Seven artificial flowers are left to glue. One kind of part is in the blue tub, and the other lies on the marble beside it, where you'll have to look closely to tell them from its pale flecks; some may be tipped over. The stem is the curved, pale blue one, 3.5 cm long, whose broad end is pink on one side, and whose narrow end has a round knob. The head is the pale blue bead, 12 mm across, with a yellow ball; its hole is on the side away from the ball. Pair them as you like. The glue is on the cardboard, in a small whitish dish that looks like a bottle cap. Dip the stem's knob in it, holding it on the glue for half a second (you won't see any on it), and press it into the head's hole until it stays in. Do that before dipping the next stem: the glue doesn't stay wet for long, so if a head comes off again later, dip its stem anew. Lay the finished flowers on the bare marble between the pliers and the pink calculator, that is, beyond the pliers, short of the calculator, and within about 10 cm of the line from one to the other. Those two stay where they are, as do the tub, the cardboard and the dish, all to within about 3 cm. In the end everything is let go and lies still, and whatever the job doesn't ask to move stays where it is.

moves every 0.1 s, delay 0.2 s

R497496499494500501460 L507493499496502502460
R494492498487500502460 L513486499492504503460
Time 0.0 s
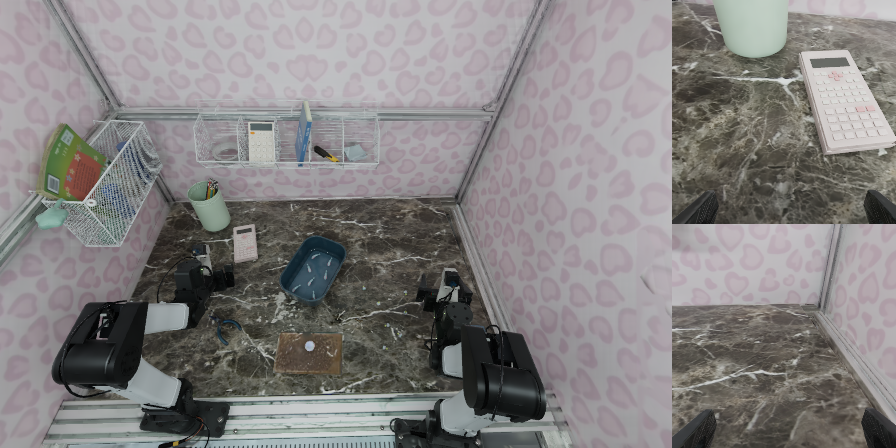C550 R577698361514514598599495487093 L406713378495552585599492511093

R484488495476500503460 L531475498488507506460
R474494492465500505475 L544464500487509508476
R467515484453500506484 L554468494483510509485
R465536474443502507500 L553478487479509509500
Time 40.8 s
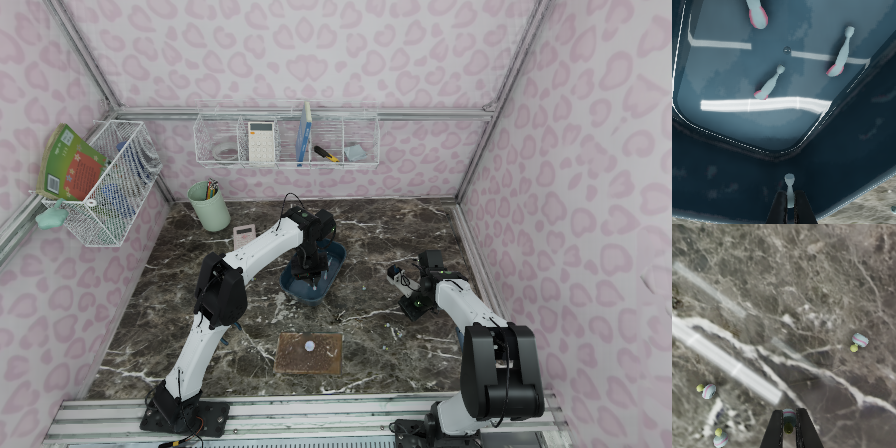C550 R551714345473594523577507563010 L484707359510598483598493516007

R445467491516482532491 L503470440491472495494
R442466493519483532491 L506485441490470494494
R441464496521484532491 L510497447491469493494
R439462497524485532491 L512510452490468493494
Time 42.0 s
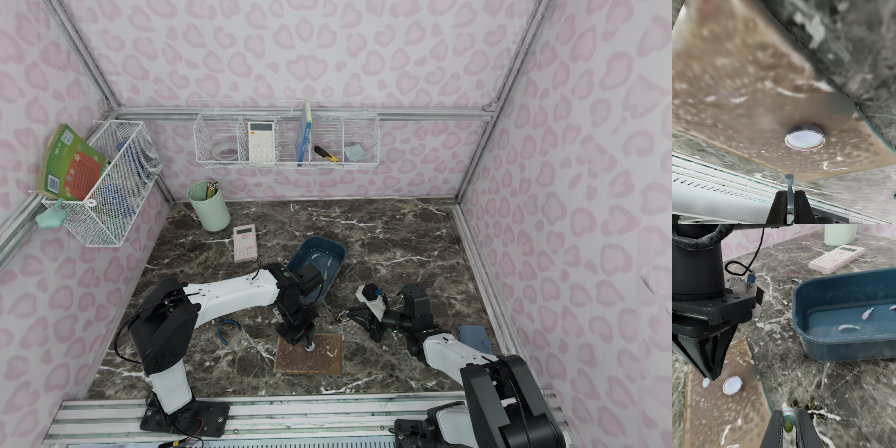C550 R508700335410530531537517591010 L483715317527591469568504573008

R486458504522499519491 L506499499499497496494
R493460503518500514491 L504498498499497497494
R497466504514501509491 L502498497499498498494
R498477503509500506491 L501499496499498498494
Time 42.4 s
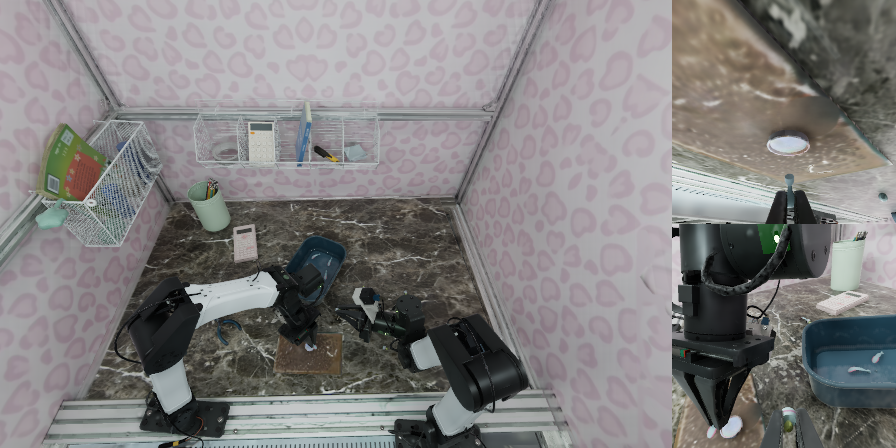C550 R502696336406510532533510594010 L485716318532590471565501576008

R498486502505500503491 L501499496
R498489502503500503491 L501498496
R498493502 L502496498
R499494502 L502495499
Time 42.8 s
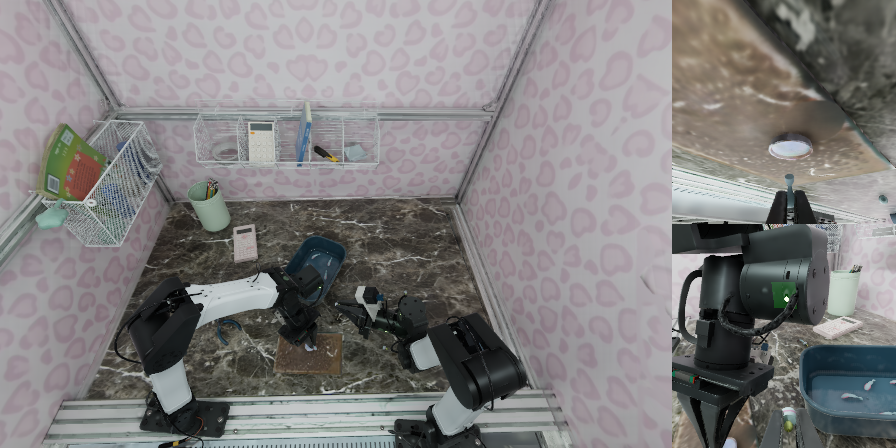C550 R502690336405502532532504595010 L485717318532590471564502577008

R499497502 L501497500
R499499502
R499500502
R500500502
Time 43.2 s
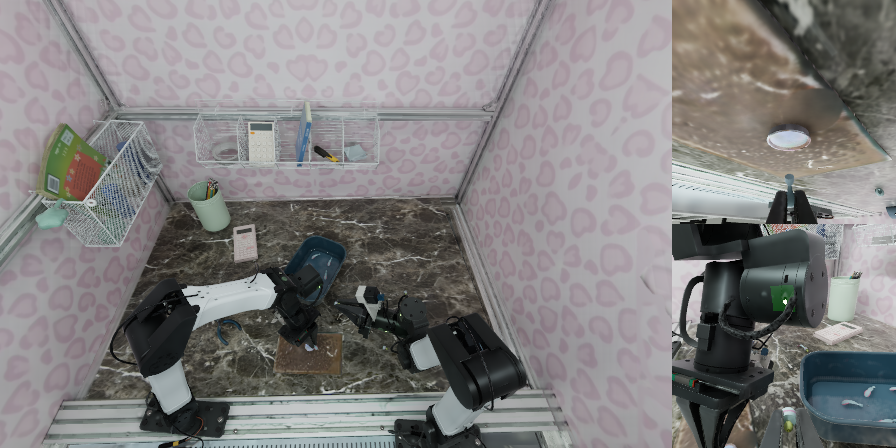C550 R501689336405500532532503595010 L486716317534589471563501577008

hold
hold
hold
hold
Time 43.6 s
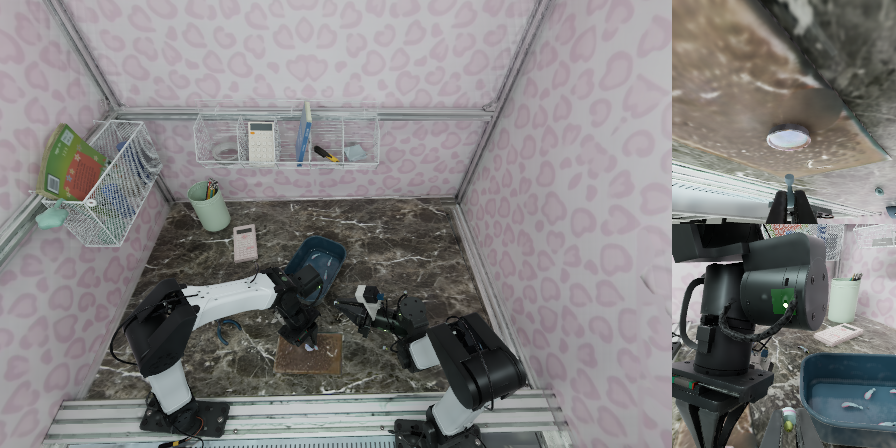C550 R501689336405500532532503595010 L486716317534589471563501577008

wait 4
L500505499
L500510499
L500512500
L502511501
L503511501
L502513501
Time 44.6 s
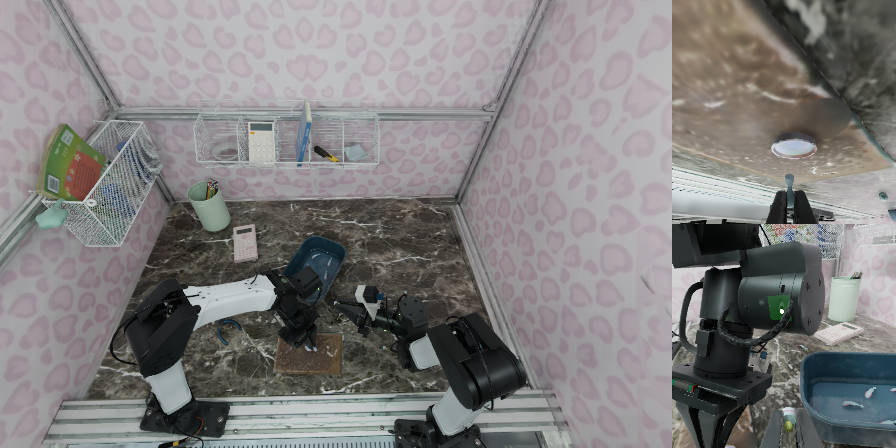C550 R501689336405500532532504595010 L485718317534589471563500577008

L501514500
L501514500
L501513500
L501511500
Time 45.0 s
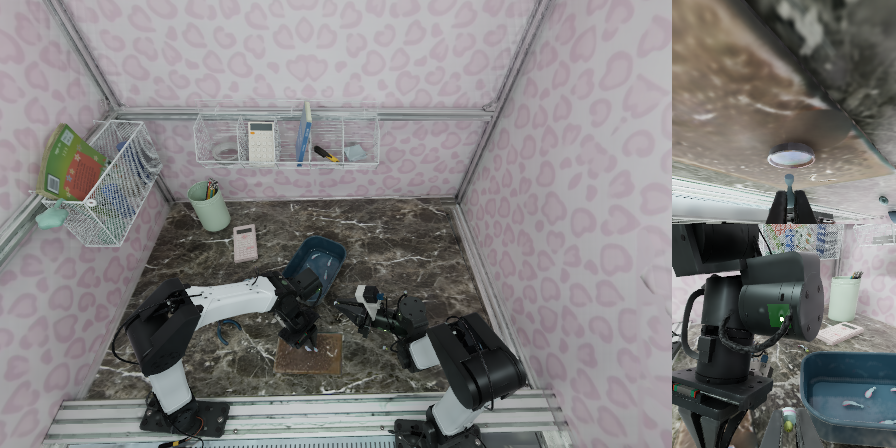C550 R501689336405500532532504595010 L485719317535589472563500577008

L501509500
L501507500
L501507500
L500507500
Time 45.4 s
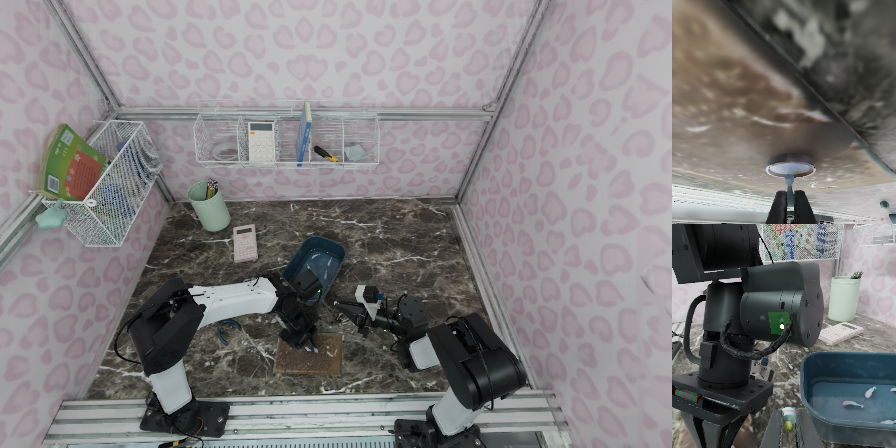C550 R501689336405500532532504595010 L486721317535589472563499577008

L500507500
L500505500
L500503500
L500503500
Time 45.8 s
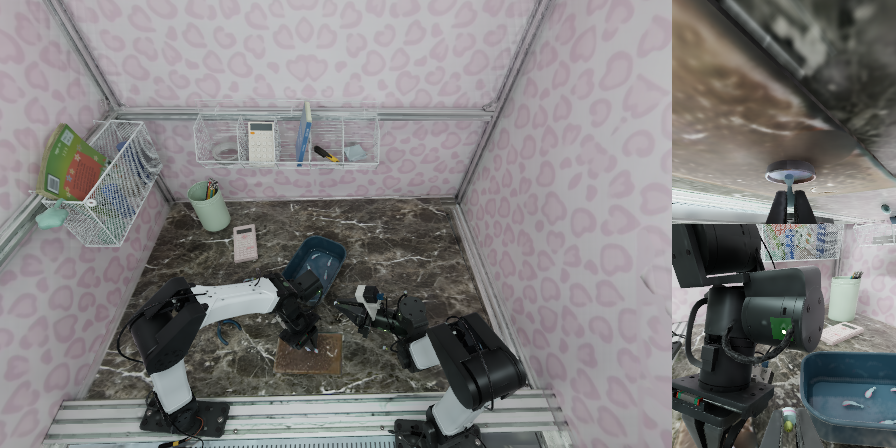C550 R501689336405500532532504595010 L486722317534589472563500577008

L500503500
L500502500
L500502500
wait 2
L500494500
L500487500
L500478500
L500469500
L499459502503508496494
L498451503507515492494
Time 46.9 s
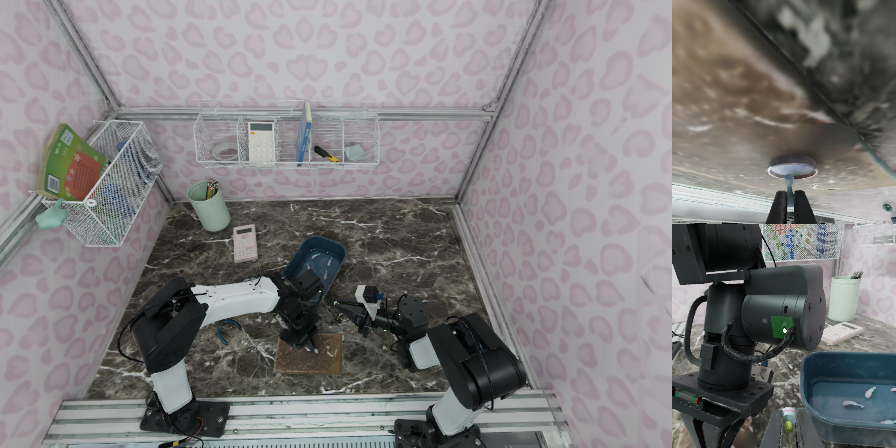C550 R501689336405500532532504595010 L486720317533590470564502577008

L494448506512525488494
L491448507514531485494
L487455510516535483494
L485461511517537483494
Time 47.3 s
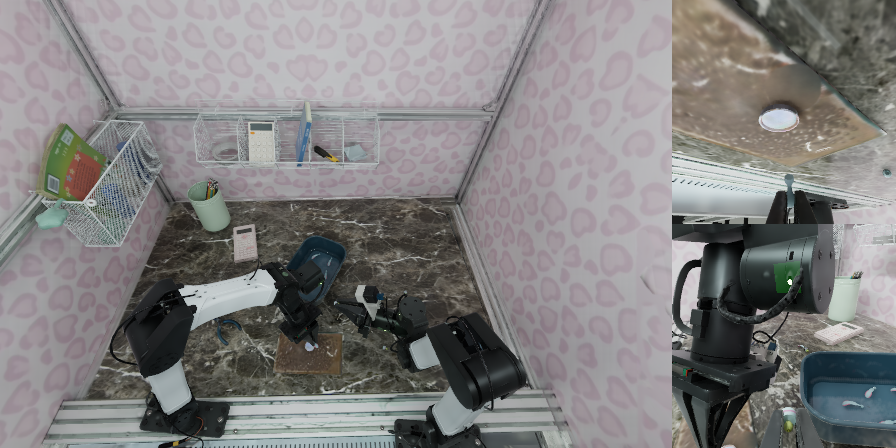C550 R501689336405500532532504595010 L486709319534589471577491564008

R496500501 L485466512518539482494
R493500501 L486467513519540481494
R488501503 L487469514520541480494
R484502503 L487470514521541479494
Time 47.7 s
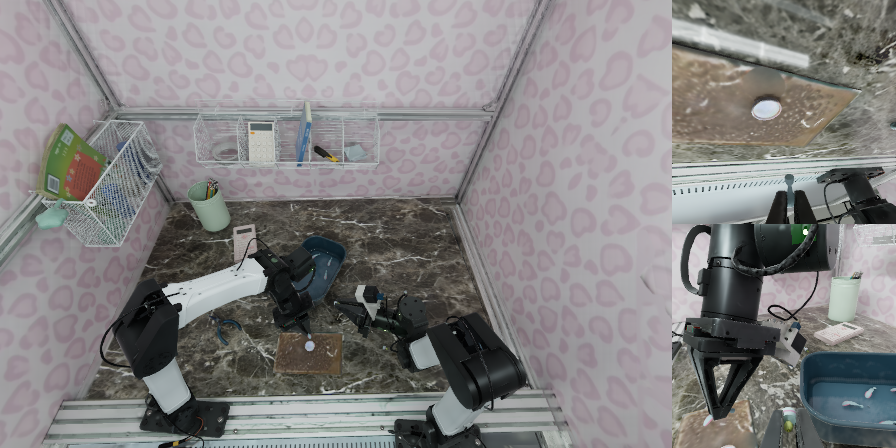C550 R501689337405500532532503595010 L481703323536588470591473533008

R482503505 L487472514522541479494
R482502505500502499491 L488473515523541479494
R482503506 L488474516524540479494
R483503506 L489475516524540478494
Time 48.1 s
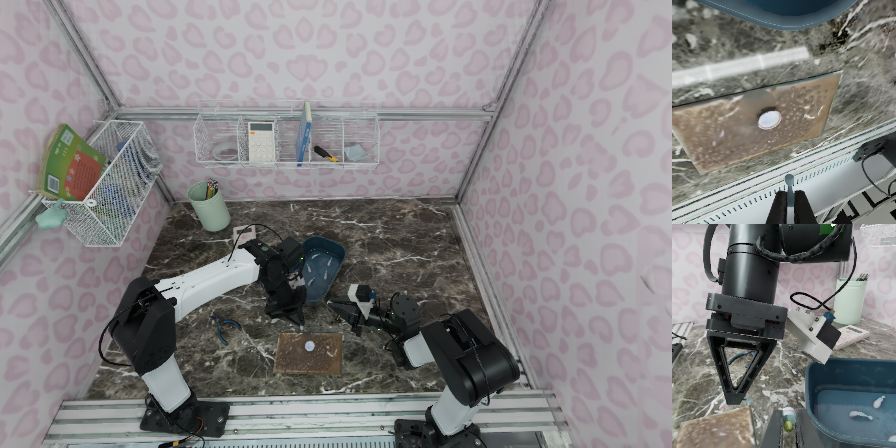C550 R495689337405500530530503595010 L477701328539587470590457494008

R483505507 L489477516525540478494
R483505507 L489479516525540479494
R483505507500502499491 L490480517526540479494
R483504506 L491481517526540479494
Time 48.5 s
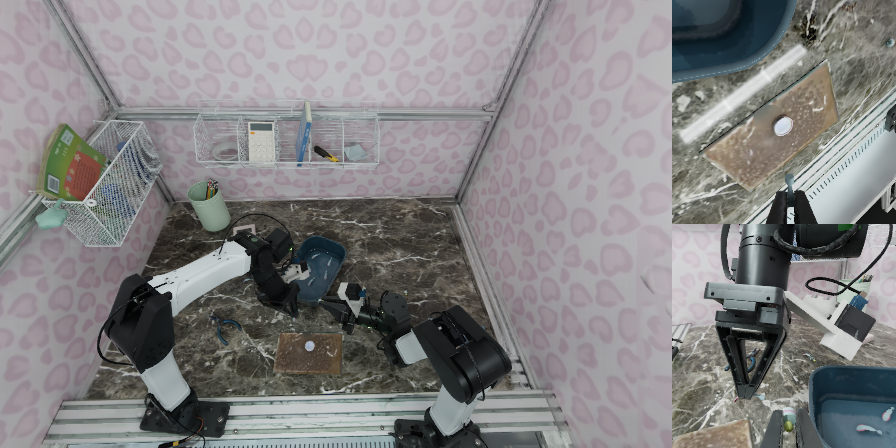C550 R490689338405500530530503595010 L473700333543586471576449460008

R483505506 L491484517526540479494
R482504506 L492486516526540480494
R482505506 L493489515526540480494
R482505506 L493490515526539480494
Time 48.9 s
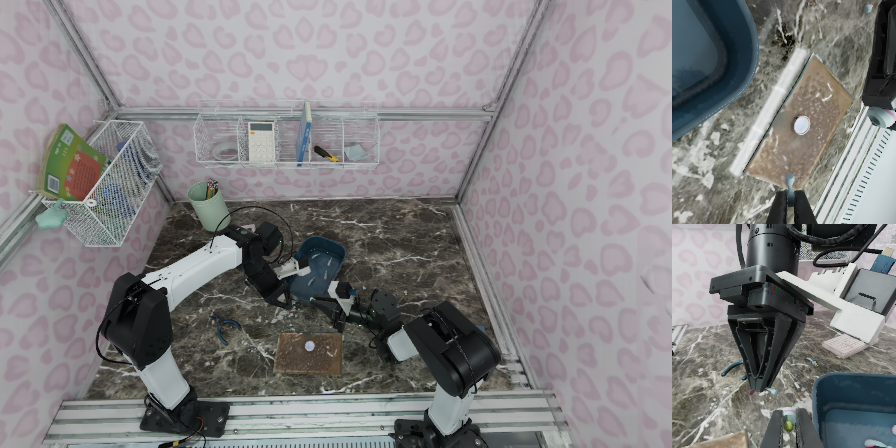C550 R484689340405500530530502595010 L469698339547584473542452423008

R483505506 L494491515526539480494
R483505506500501499491 L495490515526538480494
R483505506 L498491513527538480494
R482506506 L500491511527538480494
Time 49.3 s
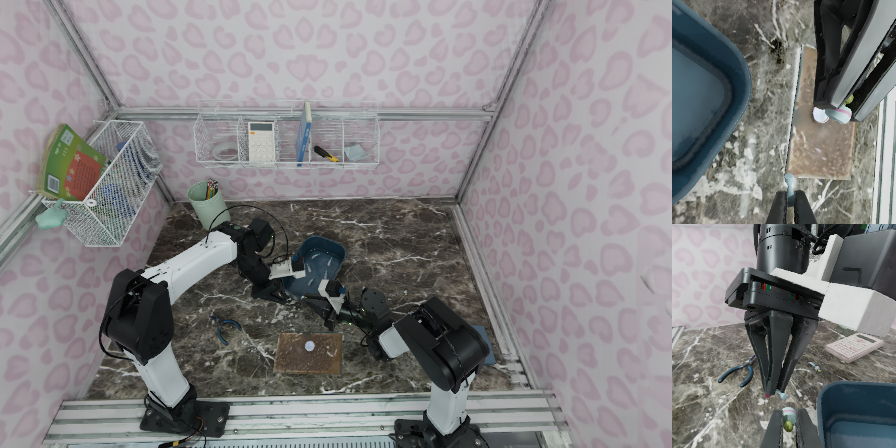C550 R479690341405500530530502595010 L466699343550583474504467406008

R486507505 L503490508523532483494
R490506503 L504490506520526485494
R495505502 L505489505514516488494
R497503501 L505488505510509491494
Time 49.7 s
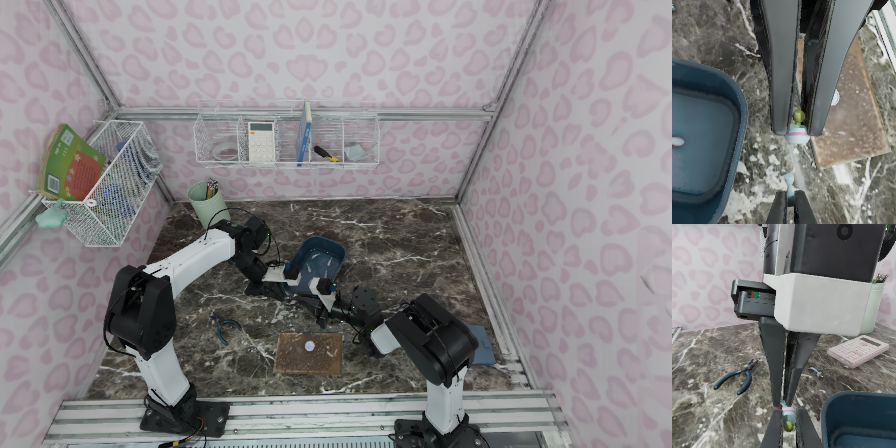C550 R474691343405500530530502595010 L465700345552581473471487405008

R497503500 L503489504506505493494
R497503500 L503489503504503494494
R497503500 L502489502503501495494
R498503500 L502489503502501495494
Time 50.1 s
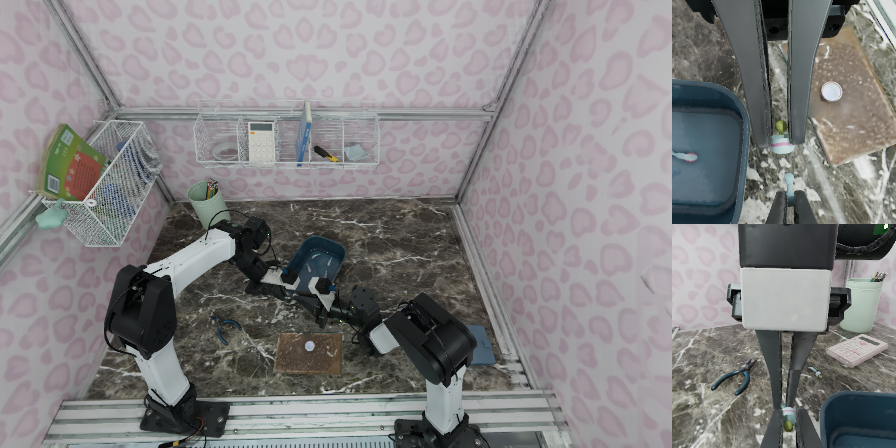C550 R474691343405500531531502595010 L466700346553581474463494407008

R499502500 L502490503502500496494
L502490502502500497494
L502492501
L501493501
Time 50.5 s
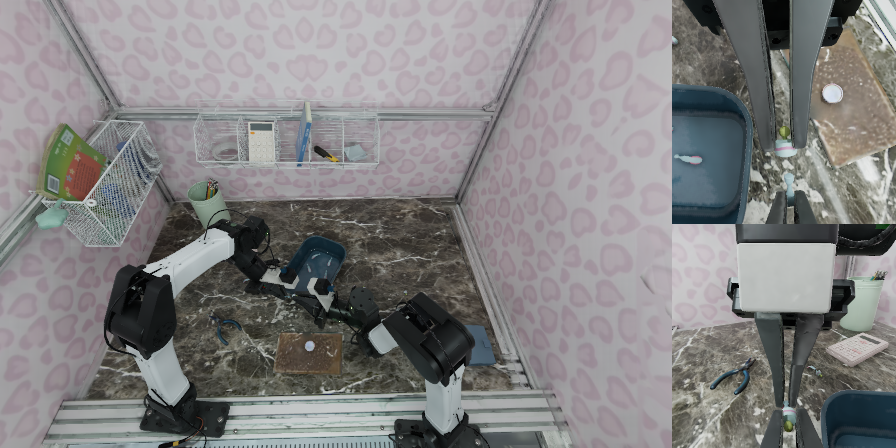C550 R474692343405501531531502595010 L466699346555579474462496407008

L500495500
L499496499
L499497499
hold
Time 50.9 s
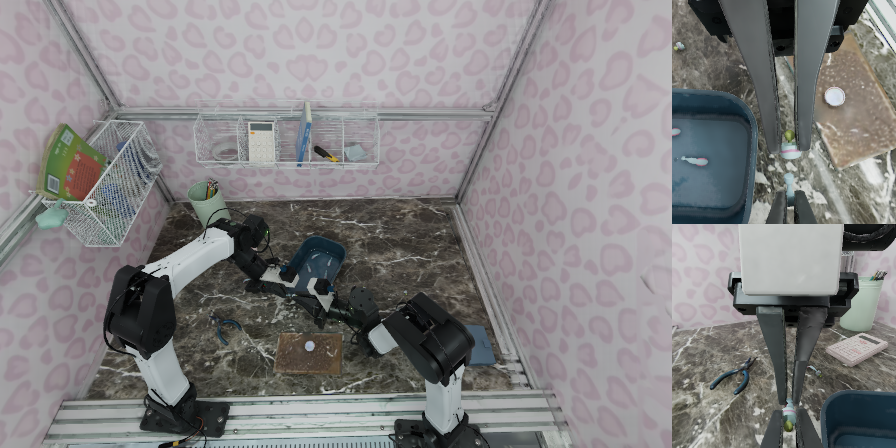C550 R473692343405501531531502595010 L467697347556579475462497407008

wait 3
R499500500
R498500501
R496500502
R495500502
R495501502
